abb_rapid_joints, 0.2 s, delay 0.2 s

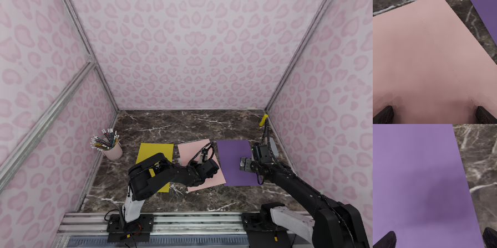R joints 8 62 29 -28 11 17, 256 -297 65, 50 -10 -86, -19 -98 0, 88. L joints -63 113 56 4 -32 -35, 283 -42 16, 69 -20 -69, -27 -96 1, 88. Camera -114 64 847, 65 -2 -76, -1 -100 1
T_ROB_R: MoveAbsJ [8.4,62.1,29.5,-27.9,10.7,17.5], vmax, fine, tool0;
T_ROB_R: g_MoveTo 88.2;
T_ROB_L: MoveAbsJ [-62.5,113.1,56.2,4.2,-31.9,-35.5], vmax, fine, tool0;
T_ROB_L: g_MoveTo 87.6;

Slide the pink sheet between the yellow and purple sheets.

T_ROB_L: MoveAbsJ [-70.7,111.2,51.3,-6.2,-32.1,-42.7], vmax, fine, tool0;
T_ROB_L: g_MoveTo 88.6;
